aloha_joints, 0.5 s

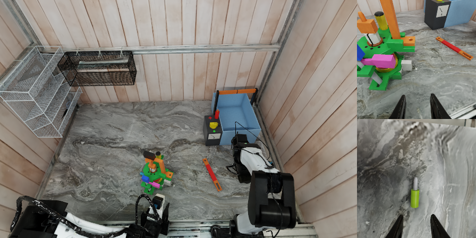R joints -6 86 48 -51 19 81, 227 -383 50, -3 -32 -95, -100 -3 4, 38. L joints -98 94 47 -22 -63 -67, 103 -19 114, 86 -30 -42, -33 -94 0, 32. Camera -115 -96 903, 63 1 -78, -2 -100 -3
[-1.714, 1.639, 0.828, -0.388, -1.102, -1.162, 0.34, -0.104, 1.500, 0.840, -0.885, 0.328, 1.417, 0.41]

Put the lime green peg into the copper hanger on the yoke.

[-1.714, 1.639, 0.828, -0.388, -1.102, -1.162, 0.35, -0.097, 1.493, 0.822, -0.844, 0.398, 1.467, 0.41]
